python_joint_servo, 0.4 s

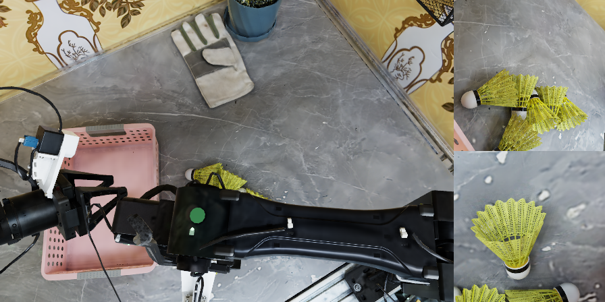R joints 54 112 103 -77 -7 -94, 207 20 142, -5 11 -99, 53 85 7, 79. L joints -10 104 87 -56 60 29, 353 95 216, 0 -88 -48, -75 -32 58, 50. Camera 159 -3 745, 28 -16 -95, -49 -87 0
right.servo_j([0.942, 1.960, 1.790, -1.347, -0.129, -1.644])
right.gripper.move(0.079)
left.servo_j([-0.168, 1.813, 1.524, -0.978, 1.045, 0.505])
left.gripper.move(0.050)

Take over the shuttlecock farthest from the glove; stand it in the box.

right.servo_j([1.013, 1.992, 1.840, -1.443, -0.024, -1.694])
right.gripper.move(0.084)
left.gripper.move(0.049)
